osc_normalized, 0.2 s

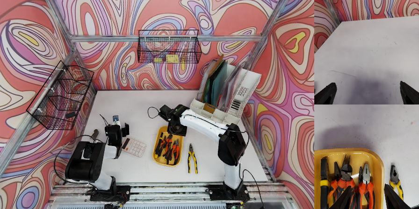R 291 -61 110, 17 -17 -97, -25 -96 12, 50. L 372 316 70, 90 21 -39, 17 -98 -13, 91. Camera -120 59 885, 63 0 -78, -1 -100 -1

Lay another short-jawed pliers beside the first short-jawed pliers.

[0.075, 0.138, -0.069, 0.055, 0.000, -0.085, -0.13, 0.000, 0.000, 0.000, 0.000, 0.000, 0.000, -1.00]
